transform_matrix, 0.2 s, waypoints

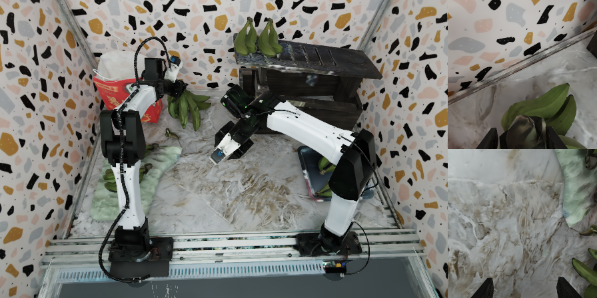R 256 32 195, 1 46 -89, 62 69 37, 55. L 615 203 159, 71 -39 -58, -48 -88 -1, 40. Camera -179 46 851, 56 -2 -83, -3 -100 0
right matrix: -0.785 0.620 0.010 0.256 0.554 0.694 0.460 0.032 0.278 0.367 -0.888 0.195; gripper: 0.055
left matrix: 0.509 -0.481 0.714 0.615 -0.285 -0.877 -0.387 0.203 0.812 -0.007 -0.583 0.159; gripper: 0.040

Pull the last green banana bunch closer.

right gripper: 0.054
left matrix: 0.510 -0.474 0.717 0.618 -0.269 -0.880 -0.391 0.202 0.817 0.007 -0.577 0.161
